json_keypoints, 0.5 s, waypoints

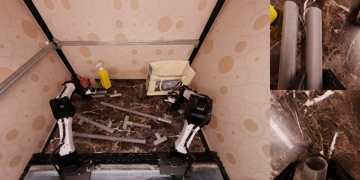R 373 -418 17, 10 15 -98, 81 -59 0, 68. L 532 321 18, 16 -53 -83, -99 -4 -17, 40. Camera -55 -51 795, 64 -4 -77, -6 -100 1
{"right": {"points": [360.6, -435.6, 134.9, 337.2, -392.2, 16.9, 408.5, -443.7, 16.6]}, "left": {"points": [512.1, 383.8, 117.7, 502.0, 319.3, 12.6, 561.1, 321.7, 22.6]}}

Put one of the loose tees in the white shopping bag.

{"right": {"points": [361.0, -435.3, 133.8, 362.6, -410.0, 15.8, 383.9, -425.1, 15.7]}, "left": {"points": [515.0, 384.3, 116.1, 508.3, 321.7, 9.6, 566.6, 324.1, 21.2]}}
